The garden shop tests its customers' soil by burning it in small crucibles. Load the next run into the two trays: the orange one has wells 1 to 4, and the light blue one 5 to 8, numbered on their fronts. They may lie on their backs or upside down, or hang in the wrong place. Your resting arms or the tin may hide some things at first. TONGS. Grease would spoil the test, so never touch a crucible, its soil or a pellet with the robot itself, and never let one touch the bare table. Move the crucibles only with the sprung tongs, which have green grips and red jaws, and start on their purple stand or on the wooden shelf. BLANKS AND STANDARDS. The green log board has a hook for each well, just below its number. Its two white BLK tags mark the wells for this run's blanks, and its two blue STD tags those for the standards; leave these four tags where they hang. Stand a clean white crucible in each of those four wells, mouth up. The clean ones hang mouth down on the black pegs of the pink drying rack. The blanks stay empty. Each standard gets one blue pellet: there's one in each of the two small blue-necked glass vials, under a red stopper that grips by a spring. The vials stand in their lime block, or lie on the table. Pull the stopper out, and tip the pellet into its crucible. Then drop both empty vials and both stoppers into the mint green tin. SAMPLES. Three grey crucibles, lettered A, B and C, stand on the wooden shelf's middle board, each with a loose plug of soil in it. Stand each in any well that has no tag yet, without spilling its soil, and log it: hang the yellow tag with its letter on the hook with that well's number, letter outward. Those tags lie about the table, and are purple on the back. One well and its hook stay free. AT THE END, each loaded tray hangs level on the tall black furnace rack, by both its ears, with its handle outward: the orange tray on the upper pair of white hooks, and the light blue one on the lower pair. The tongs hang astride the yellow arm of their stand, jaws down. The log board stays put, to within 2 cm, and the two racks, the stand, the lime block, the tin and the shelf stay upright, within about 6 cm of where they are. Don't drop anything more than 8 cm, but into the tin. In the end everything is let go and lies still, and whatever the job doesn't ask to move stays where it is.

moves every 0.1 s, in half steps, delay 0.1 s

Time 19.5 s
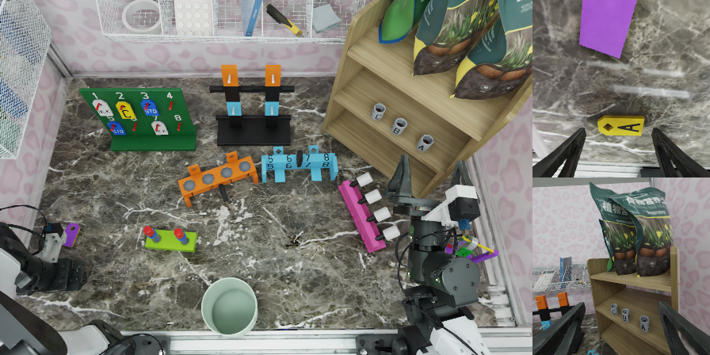C566 R567640322514465593599513490094 L386724280499600501599500511081

L502512499
L502508499
L502508499
L504508498
L504506498
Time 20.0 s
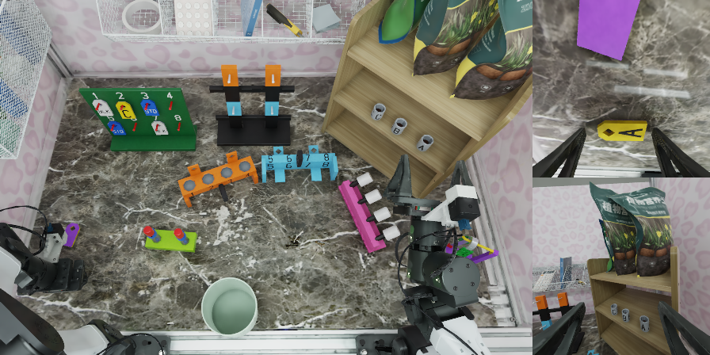C566 R567640322514465593599513490094 L385725280500600501599500511081

hold
hold
L504502498
L504502498500500500469
L504502498500500500470
L503502497500500500484
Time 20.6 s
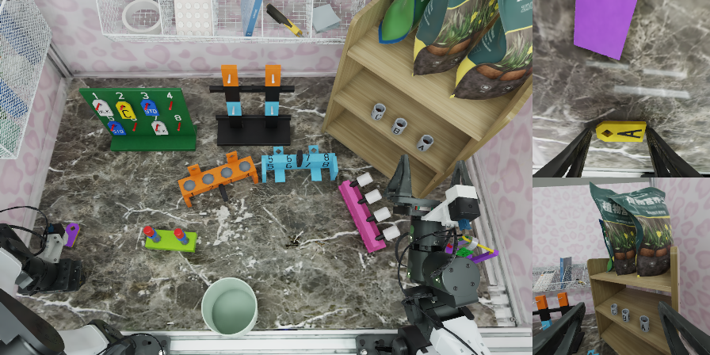C566 R567640322514465593599513490094 L386725280500600501599500511068

L501502497500500500495
L501502497500500500495
L501502497498500501495
L503502497498500501505
L503502497
L503502497
L503502497
L503502497
L503502497
L503502497
L503502497
L506484493497500497500
L510466492496500495500
L506446504501504502500
L499428520506508508500
L493436557521518524500
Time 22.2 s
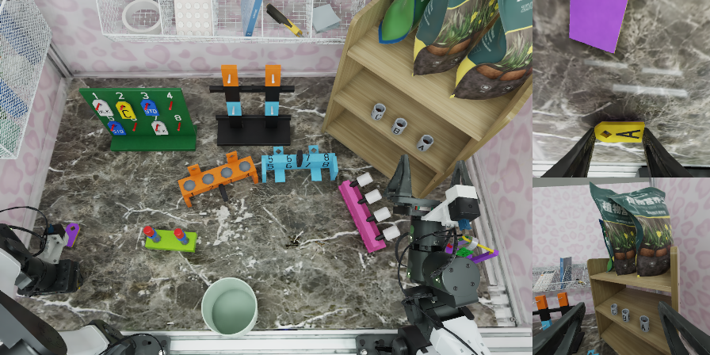C566 R567640322514465593599513490094 L386723279500600501599500511056

L495454582530526535500
L508462609539538547500
L515462626546546554500
L520450643553552560500
L520440654558556562500
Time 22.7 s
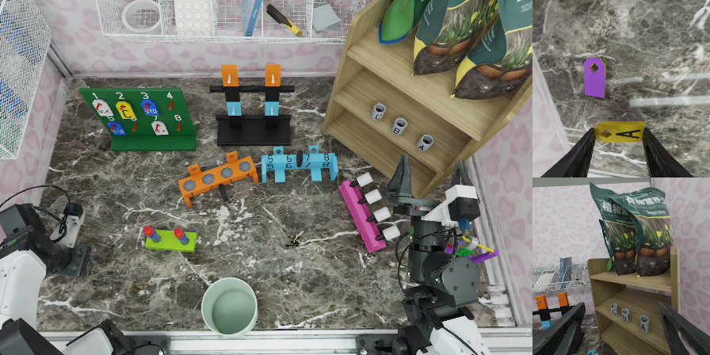C566 R567640322514465593599513490094 L391717295482596521597521487056

L524436659560558562500
L530432661563560563500
L535422663565560562500
L541416663567562563500
L549410661570564560500
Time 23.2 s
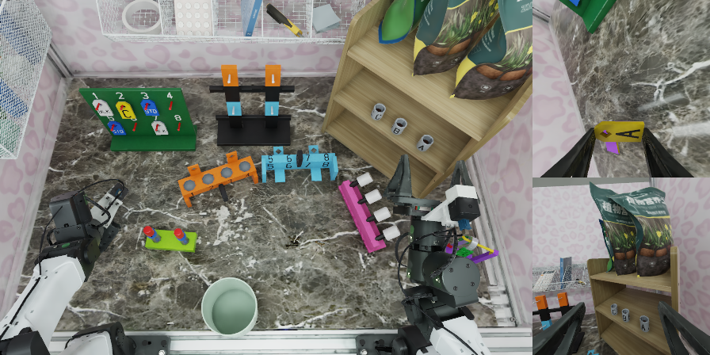C566 R567640322514465593599513490094 L400714316472579554576553462056

L559406659574568558500
L563398658576568557500
L569390657578570559500
L568396645572566555500
L564400634568562550500
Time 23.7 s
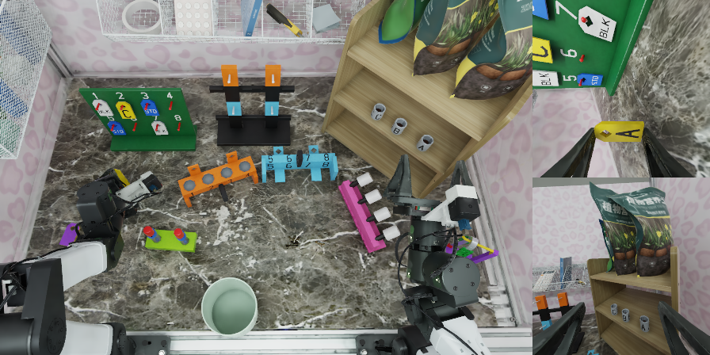C566 R567640322514465593599513490094 L411711342483550585531585457056

L553406617559550538500
L542420597552540531500
L531440585538528519500
L521460578529518512500
L509478559516508507500
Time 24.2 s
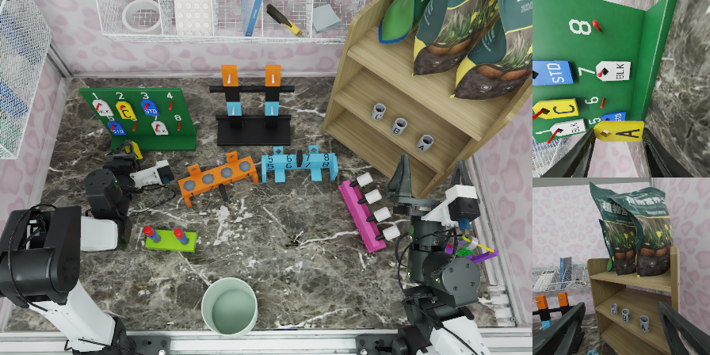C566 R567640322514465593599513490094 L417708360499530595505595470056

L499492539508500503500
L497490523507498501500
L499486520506500500500
L501480519508500499500
L501476519509500501500
